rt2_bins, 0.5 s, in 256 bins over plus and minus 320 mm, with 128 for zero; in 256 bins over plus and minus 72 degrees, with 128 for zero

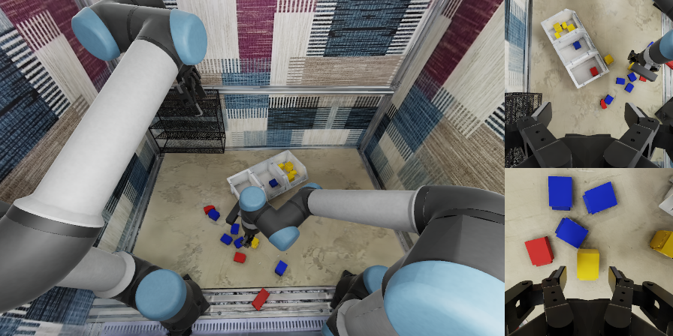R 210 55 74, 0 0 -100, 87 -50 -1, 51. L 440 199 520, 0 -28 -96, -100 0 0, 85. Camera -106 57 884, 63 -1 -77, -2 -100 -1

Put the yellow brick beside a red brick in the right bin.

0 128 128 115 128 128 127 114 128 128 128 128 128 128 0
